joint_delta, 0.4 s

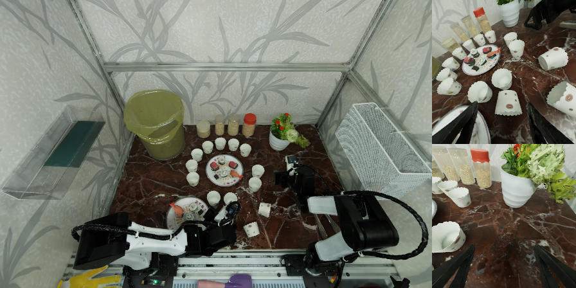R joints 5 89 23 38 1 -6, 382 -272 70, 88 7 -46, 13 -99 9, 94. L joints -79 77 30 1 -46 -20, 168 25 94, 78 -35 -52, -53 -81 -25, 74. Camera -115 56 875, 63 0 -77, 0 -100 0

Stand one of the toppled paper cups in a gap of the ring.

L498577453655497500501
